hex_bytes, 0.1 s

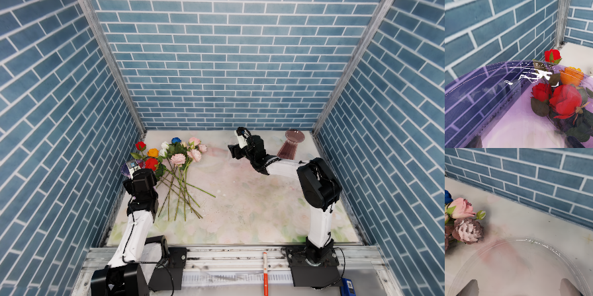R 79 716 640, -48 38 79, 86 0 52, 68. L -364 688 427, -59 36 72, 79 8 61, 69. Camera 876, 1 76 65, 100 -1 0

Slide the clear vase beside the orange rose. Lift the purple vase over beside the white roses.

8007FF805800800800B707BA78386187F7F07F6B4C
